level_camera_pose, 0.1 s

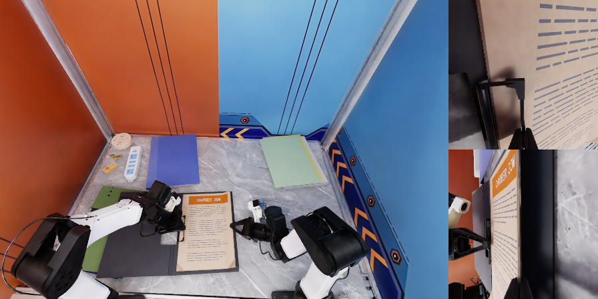R 45 807 305, -85 41 33, 44 90 2, 2. L -152 806 299, 52 85 1, 85 -52 4, 4. Camera 835, 1 76 65, 100 -1 0
R511702326415541533544590502002 L462702325552585501585448504004

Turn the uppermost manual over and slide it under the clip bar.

R511702326415541533544590502000 L463703325533594501594467505000
